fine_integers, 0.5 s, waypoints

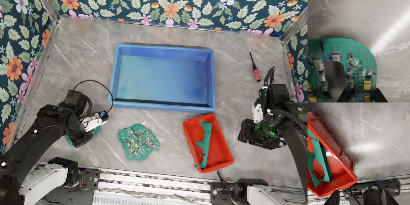R 169 -291 153, -1 0 -100, -17 -99 0, 49. L 149 286 37, 1 0 -100, -76 -65 -1, 32. Camera -10 16 824, 38 2 -92, 10 -99 2
16950,-29145,15345,31306,-2612,-123,4892,14934,28632,3725,-28450,13217,-161,3242

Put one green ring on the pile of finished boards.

16933,-29145,15343,31306,-2611,-123,4972,14548,28689,5481,-28603,13152,264,2520
